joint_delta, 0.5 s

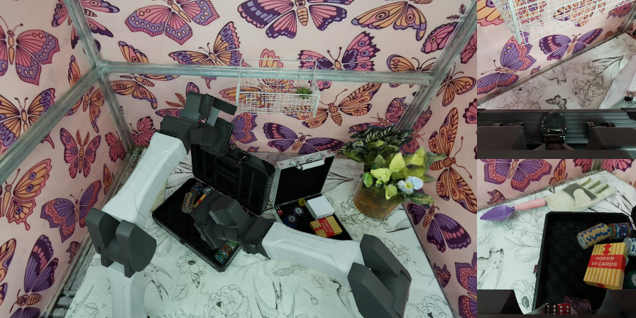R joints 58 112 82 -7 -2 -1, 278 150 111, 40 70 -59, 87 -50 -1, 28. L joints -19 113 126 -53 12 9, 473 117 281, 64 -43 -63, -55 -83 1, 19. Camera -82 47 822, 69 3 -72, 5 -100 2

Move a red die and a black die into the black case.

R500818984304504495495 L500500500500500500481
